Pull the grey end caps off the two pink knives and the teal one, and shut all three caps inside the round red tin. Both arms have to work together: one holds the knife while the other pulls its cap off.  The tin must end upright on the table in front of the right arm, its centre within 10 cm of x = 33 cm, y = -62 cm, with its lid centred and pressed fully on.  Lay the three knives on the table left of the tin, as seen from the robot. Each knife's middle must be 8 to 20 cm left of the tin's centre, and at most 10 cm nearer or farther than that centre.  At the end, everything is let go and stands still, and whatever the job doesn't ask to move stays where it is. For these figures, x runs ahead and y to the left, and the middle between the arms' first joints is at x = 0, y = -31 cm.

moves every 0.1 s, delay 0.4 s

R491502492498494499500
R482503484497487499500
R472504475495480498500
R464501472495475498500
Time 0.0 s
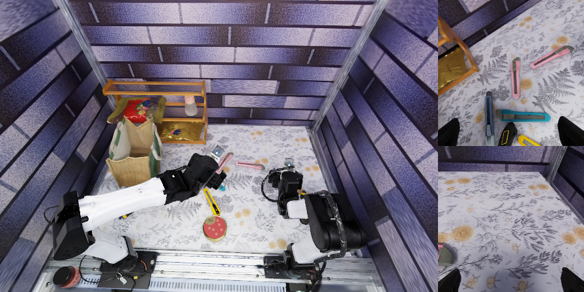C550 R575694373526539589597489476094 L492660358529554579581530450094

R460502471494473497500
R458506469493472497500
R458510467492471496500
R458512465491470496500
R458513464491470497500
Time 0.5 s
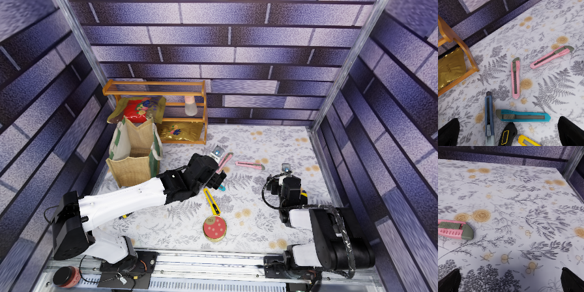C550 R567694364509542590599488496094 L492660358529554579581530450094

R457514463492470497500
R469514472493478497500
R470514471493478497500
R469511470493477497500
R474507475495481498500
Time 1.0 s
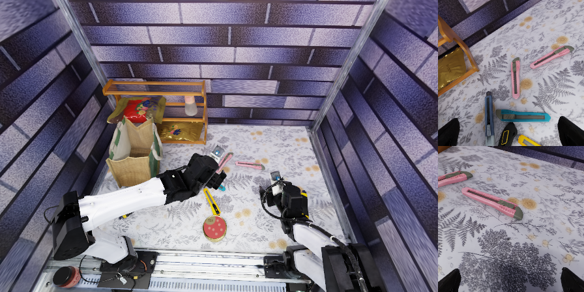C550 R553695354483547586596487526094 L492660358529554579581530450094

R472508472495479499500
R470510469494477499500
R475508474496481499500
R472507471496479499500
R470508469496477499500
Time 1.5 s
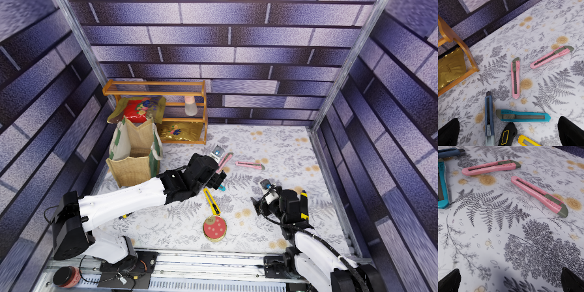C550 R542698344462553575585488552094 L492660358529554579581530450094

R475507474497481499500
R474506472496480500500
R471506469496478500500
R476504474497482500500
R474504473497480501500
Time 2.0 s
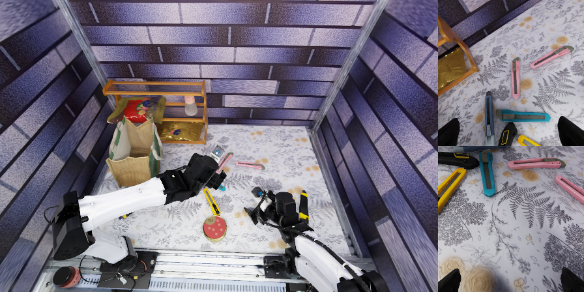C550 R531700335444557560569490572094 L492660358529554579581530450094

R472504472497479501500
R476502476498482501500
R473500475499480503500
R473496478500481504500
R473495479501482504500
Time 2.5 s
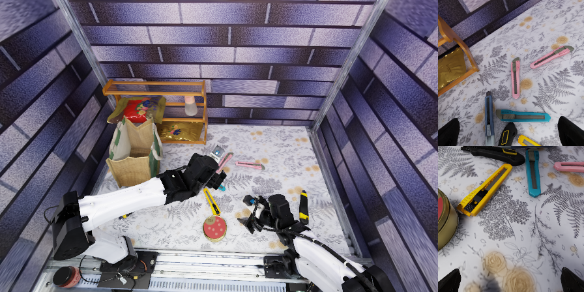C550 R522702326433560544551494586094 L492660358529554579581530450094

R475493482501483504500
R477490487502485505500
R478490489503487505500
R479489492503488506500
R481488494503490506500
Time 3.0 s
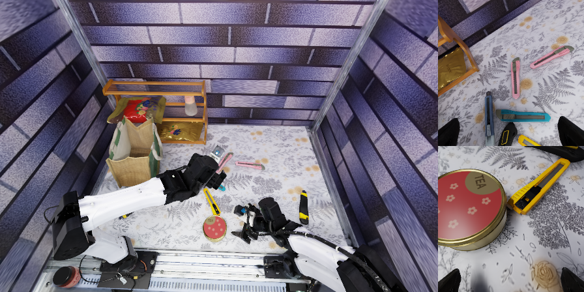C550 R514706315426562524531500595094 L492660358529554579581530450094

R483488496503491505500
R484487496503491505500
R484488496503492505500
R485489496502492505500
R486490496502492504500
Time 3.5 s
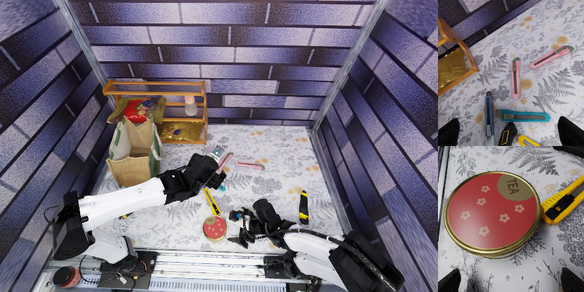C550 R509707311422562514520503598094 L492660358529554579581530449094

R489489499503494504500
R490489500503495504500
R492490500503496504500
R492490501503497504500
R492490500502497503500
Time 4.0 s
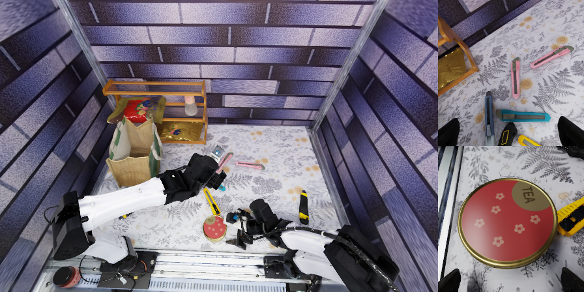C550 R507707309421561509513503599094 L492660358529554579581530449094

R493491500502497503500
R494492501502497503500
R497495501
R498497500
hold
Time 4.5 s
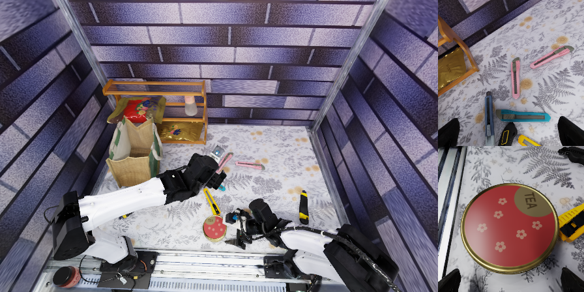C550 R505706309420559508512502599094 L492660358529554579581530449094

hold
hold
R496501501
R492502501
R489502501
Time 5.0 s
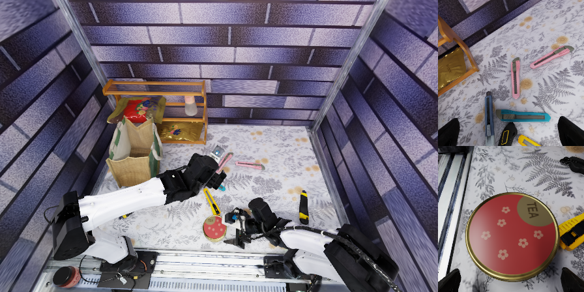C550 R505704309419558507509501600094 L492660358529554579581530449094

R488500503
R490499506500504500500
R491500506500504499500
R492501505499504499500
R495502504499504499500
R496502504499504499500
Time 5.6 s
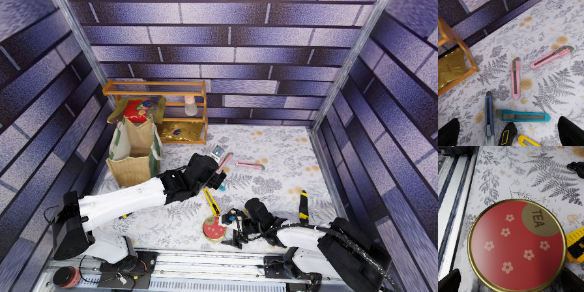C550 R501704308418557505506500600094 L492660358529554579581530449094

R496503504499504498500
R497503504499504498500
R497503504499504498500
R500503503499504499500
R500504503499504499500
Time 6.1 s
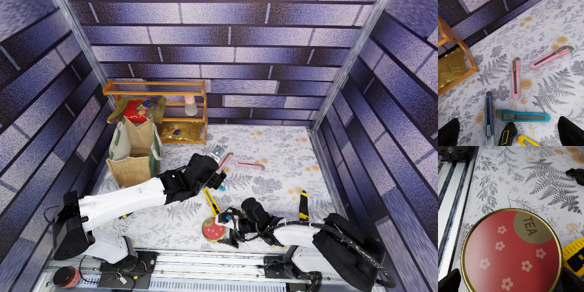C550 R498704309418556505506500600094 L492660358529554579581530449094

R501504503499504498500
R502504503499503498500
R503504502499503498500
R503505502499503498500
R502504502499503498500
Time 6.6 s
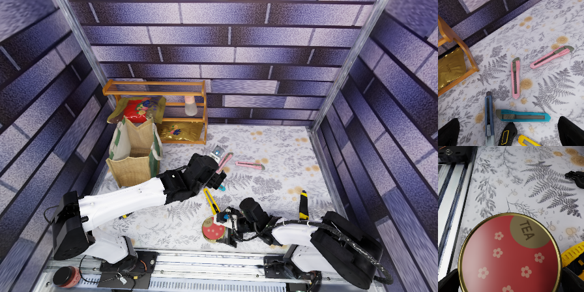C550 R497704309418556506507500600094 L492660358529554579581530449094

R502504502499503498500
R502503500
R502503500
R501502499
R501502499
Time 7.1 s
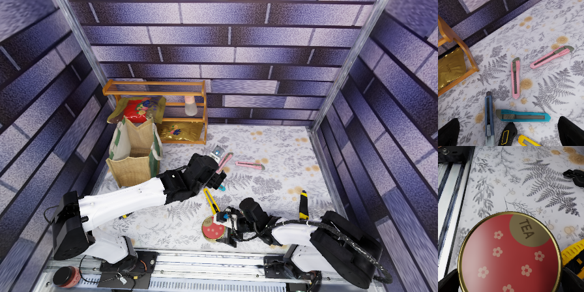C550 R497704310418557508509500600094 L492660358529554579581530449094

R501502498
R501502498
R501501498
R501501498
R501501498
R501501498
R501501499
R501501499
R501501499
R501501499
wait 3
R500500499500499500460
R500500499500499500460
R500500499500499500460
R500500499500500500460
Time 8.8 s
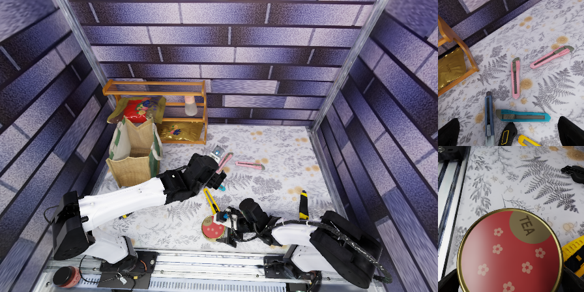C550 R497705310419558508510500599094 L492660358529554579581530449094

R500500499500500500460
hold
hold
hold
hold
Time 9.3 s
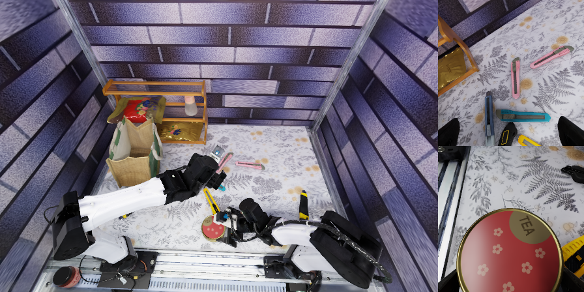C550 R497705310419558508510500599092 L492660358529554579581530449094

R500496500
R500491500
R500480500
R499470501
R504462510501501502490
R510459517501503502490
R529473527501505501490
R543485533500506500490
R551493535500506500490
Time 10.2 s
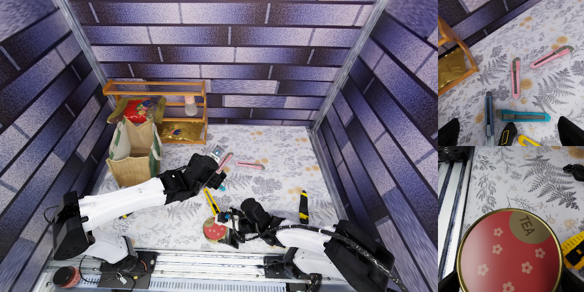C550 R499699309419559508510501599092 L492660358529554579581530449094

R550492533501504501490
R548488532503501502490 L513511499497507500500
R547488532504500503490 L527522497494514499500
R547488532504500503490 L547538495490525498500
R547489532505500503490 L561549494488533497500
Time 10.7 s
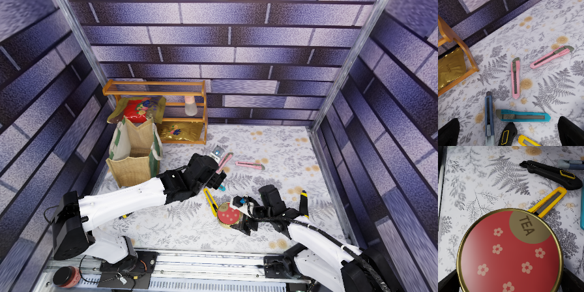C550 R517695323423560521528503596092 L492660358529554579581530449094

R547488533505500503490 L568554494487538495500
R548489534505501504490 L571553492488540492500
R549489534505502504490 L574547491489542489500
R550490534505504503490 L578538491491543485500
R535503525504502503490 L577529492494541482500
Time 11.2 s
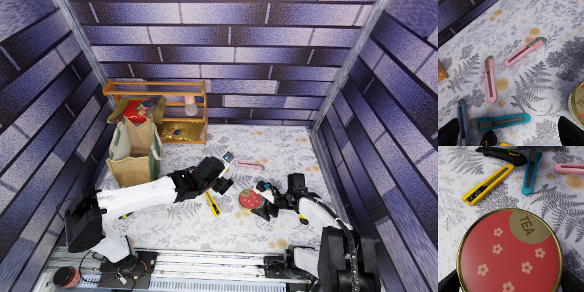C550 R540695337426561529539504592092 L507675356547564561565522427094

R521516516504500503490 L572526492495540481500
R507522506502499504490 L554518493498529485500
R502521505503499504490 L538510496500518488500
R501514504504500503490 L524504498502510491500
R501509505504500503490 L521503501503506492500
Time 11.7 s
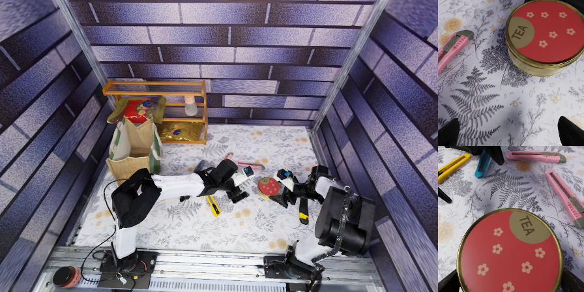C550 R558696349429561536546501589092 L529698352569568525530504405094

R501504505504500503490 L519506501502505494500
R501502504503500504490 L515509501502504496500
R501501502501501504490 L512506501501503497500
R501501500500501503490 L511502500501503496500
L511498499502503496500
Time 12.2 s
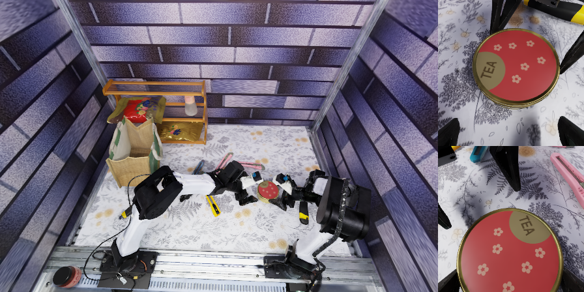C550 R559704350428560535544500590092 L540706351578562510514499401094

L510498499501503496500
L508498498501503497500
L508498498501503497500
L507498498501503498500
L507499498501503498500
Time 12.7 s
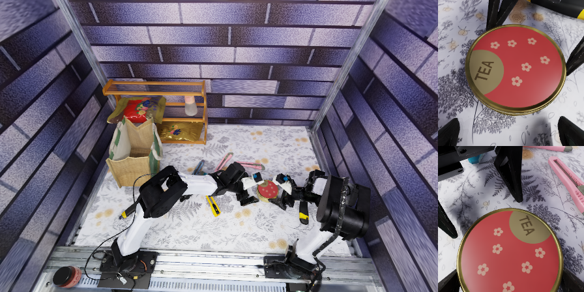C550 R559704350428559536544499590092 L541709352578561510513499401094

L506499497500502498500
L504500497
L502500498
hold
hold
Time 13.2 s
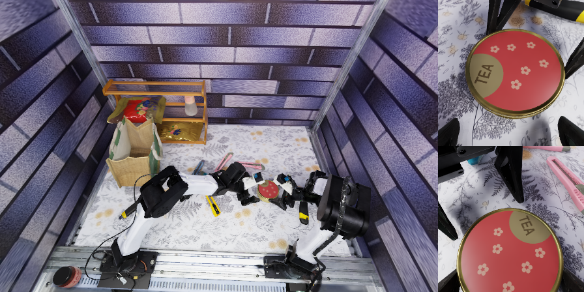C550 R559705350427558537545500589092 L542709352580560509512500401094

hold
L501504501
L502508500500500502500
L504513500
L505515499500500504500
L507513500500499504500
L508509501500499503500
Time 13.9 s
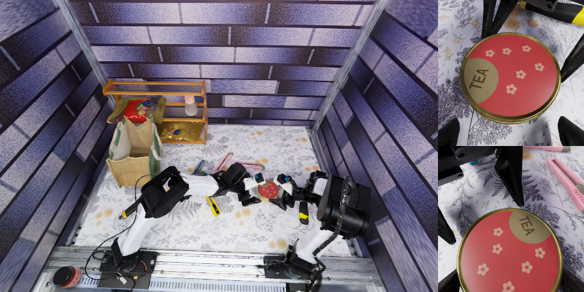C550 R559705350427558537545500589092 L543709351580559508511499401094

L506508502500498503500
L504508502499498504500
L502507502499498504500
L502508502498498504500
L502508501498497504500
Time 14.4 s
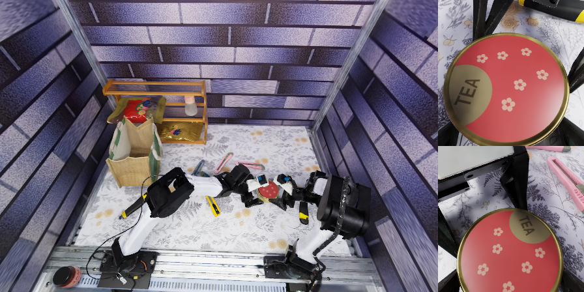C550 R559705350427558536545500589092 L547712351580559507509500400094

L501507501499497504500
L499507500498497504500
L499507501498497504500
L498507501498498504460
L497507500498498504460
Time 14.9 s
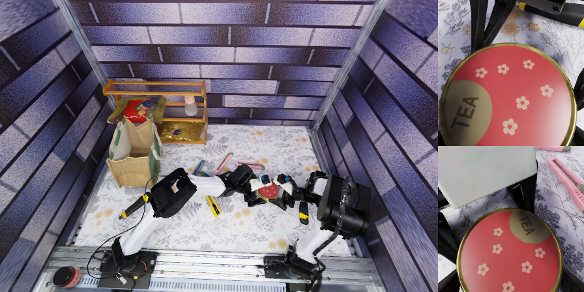C550 R559705350427558536545501589092 L551712352580559507509501400094

L496508499499498503460
L496508499499498503460
L496508499499498503460
L496507499499498503490
L496507499499498503490
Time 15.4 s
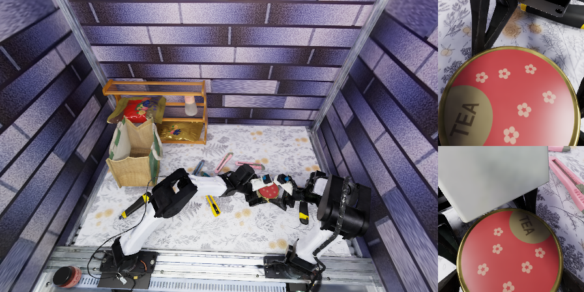C550 R559705350427557536545501589092 L551712352580560508509500400091

L496507499499499503490
L496507499498499503490
L496507499498499503490
L496507499498499503490
L496507499498499503490
L496506499
L496506499
L497506499
L497505499
L497505499
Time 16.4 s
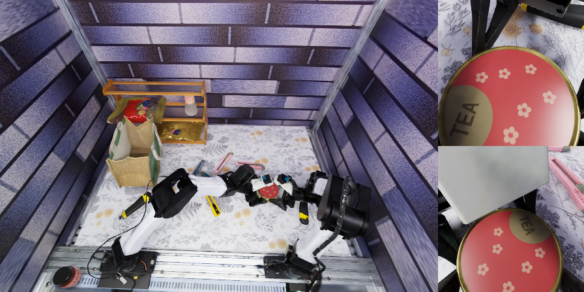C550 R559705350427558537545501589092 L551712352580560508510501401091

L494511500499500504490
L490517501499500507490
R500498501 L487522501498500509490
R500496500 L484528502498500511490
R500494500498500500490 L484528501498500510490
R500492500496500501490 L485528500498500510490
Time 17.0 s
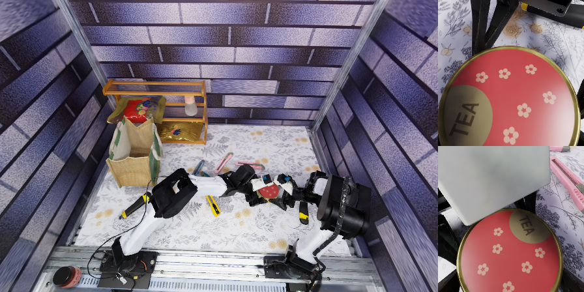C550 R559705350427558537545501589092 L551712352579560508510500401091

R500490500494500501490 L486528499498500509490
R500488501493500502490 L485528499498500509490
R499487501492500502490 L485528499499500509490
R498485501492500503490 L485528499499500508490
R498481501497500503490 L484529500499500508490
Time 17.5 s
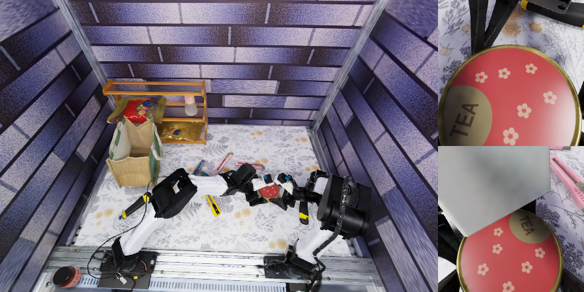C550 R559704350427559534545504589092 L552711352578562508510500400091

R497481498500500501490 L484528500498499508490
R497479496504500500490 L489520499498499504490
R498474498510500499490 L492512498499499501490
R498477500510500499490 L494509498499499499490
R497484499507500500490 L495506498499500499490
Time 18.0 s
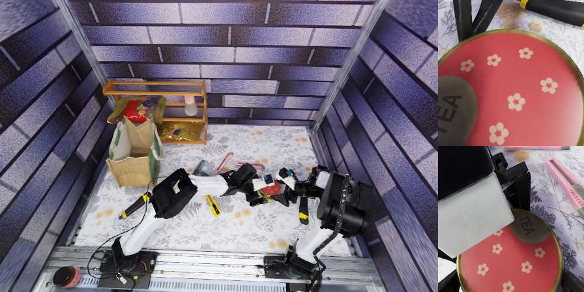C550 R560700351426560530545511589092 L552711352578562508509501400091

R496492497504500501490 L495503498499500499490
R497494496503500501490 L497500497500500498490
R497493497504500501490 L498498497500500497490
R497493498504500501490 L498497497500501497490
R497494498504500501490 L498497498
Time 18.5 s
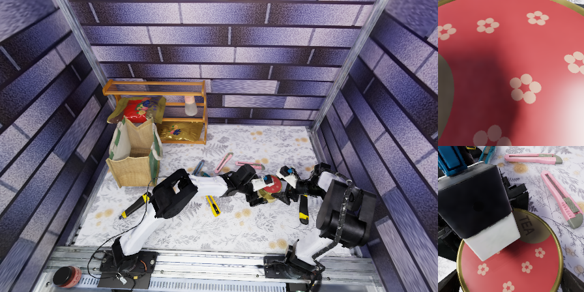C550 R560694351427559534545504589092 L552712352579561508510501401091

R498495498504500501490 L498497498
R498495498503500501490 L498497497
R498495499504500501490 L498497497
R499495500503500500490 L498497498
R500497501 L498497498
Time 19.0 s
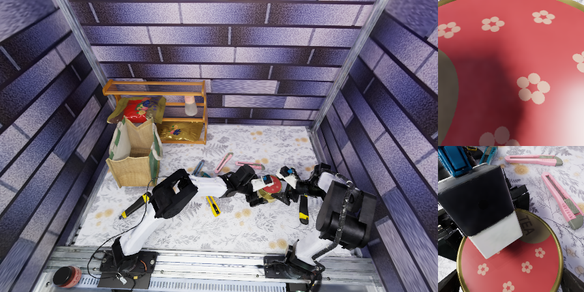C550 R559693350427559535545503589092 L552712352580559509511501401091

L498497497
L498497497
L498497497
L498497497
L498497497
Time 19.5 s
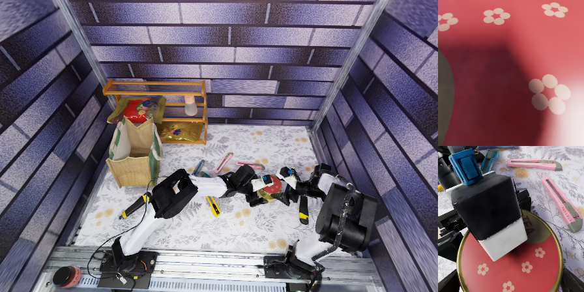C550 R559692350427558536545501589092 L552712352580559509511501401091

R508501514500503500490 L498497497499501499514
R516501528500507500490 L498497497
R527502548500512500490 L498497497
R535503562500516500490 L499497497
R539504569500519501490 L495490497
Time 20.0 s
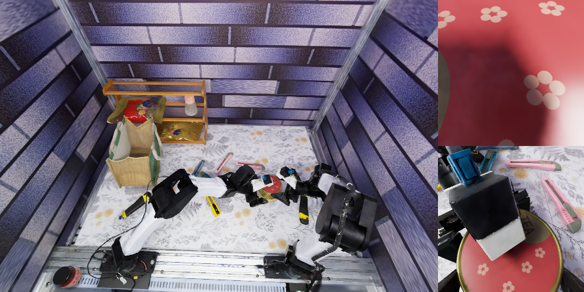C550 R559692350427558536545501589092 L552712352580559509511501401091

R540504571499520500490 L492483497
R539509568499521500490 L486472496
R538515565499520499490 L482460497
R529528546498516499490 L471444495499499497500
R521538531498511499490 L464428494498497493500
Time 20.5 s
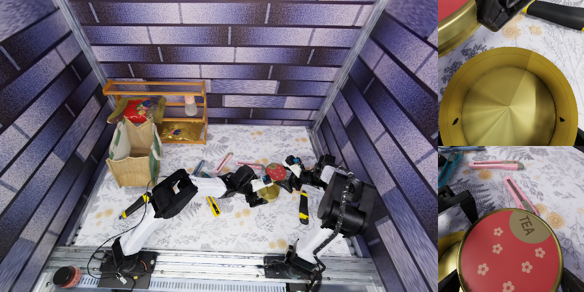C550 R570693370433556548559500581092 L551712351580559509511501401093

R514537518498507498490 L457414485491489486483
R510534512499505497490 L458402478485481479483
R508527507499504497490 L459399470480476474476
R507523505499503497490 L460401469477474472485
R506520504499503498490 L459405470475472471477
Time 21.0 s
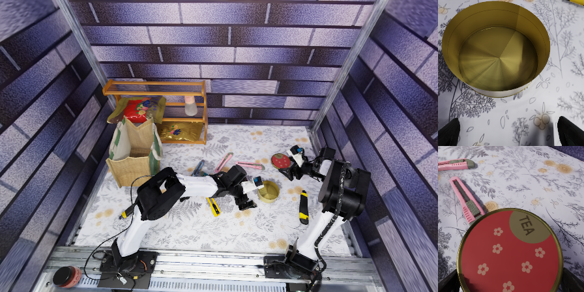C550 R578700384439556557569502572092 L535709346572569506515493401090

R505518503498503498490 L457409469474472471485
R505516502498503498490 L458415471474473472480
R505514502497503498490 L459420473475475473487
R505514502497503498514 L469433481480480477488
R505514501497503499500 L477445486484485481494
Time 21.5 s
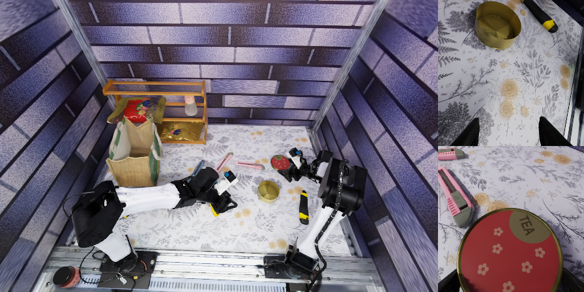C550 R579706386441555559570500571092 L508684329577562511546457422049

R505514501494503496500 L490459495492491485500
R504512500492503494500 L498467500497495488500
R503507500489502490500 L504469504502498489500
R503503501487501487500 L506466506506499488500
R502499503488500486500 L508464507508500487500
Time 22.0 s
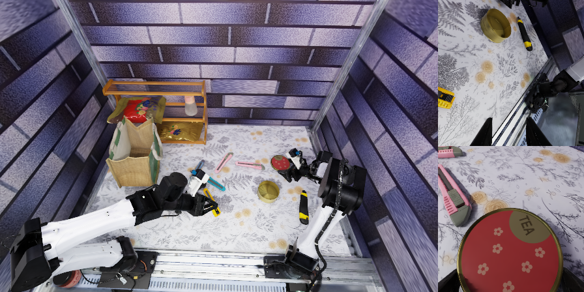C550 R580707386441556559571500571093 L494669320582554516554432450032

R500498501489499487500 L508463507509500487500
R500499498491499489500 L508464507509500487500
R501498498493499491500 L509468506508501489500
R501496499496499493500 L508475505506501491500
R500495500498499495500 L507482503504501494500
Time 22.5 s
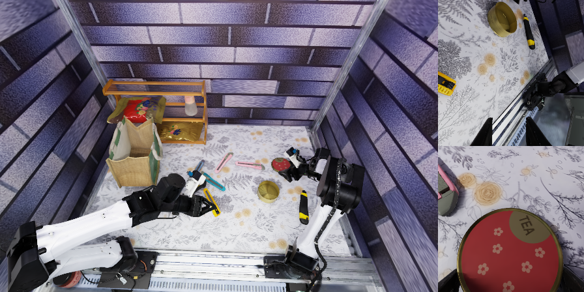C550 R581710387449569552573502568093 L492670319581556515557430457032

R500495500499499496500 L505487502503501496500
R500495500499499496500 L504491501502501497500
R500495501499499496500 L502496499
R500494501500499497500
R500494501
